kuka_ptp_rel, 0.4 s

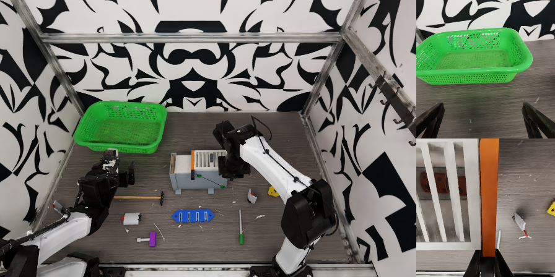R joints 29 99 89 -75 3 28, 297 -149 153, 10 0 -100, 2 -100 0, 13. L joints -12 69 20 32 -11 3, 356 259 141, 95 -1 -31, -4 -99 -10, 90. Camera -108 -57 884, 62 -1 -79, -1 -100 1

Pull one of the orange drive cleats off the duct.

R: PTP_REL {A1 0.97, A2 -2.11, A3 -2.49, A4 0.33, A5 0.05, A6 0.98}
R: GRIP(0.0)
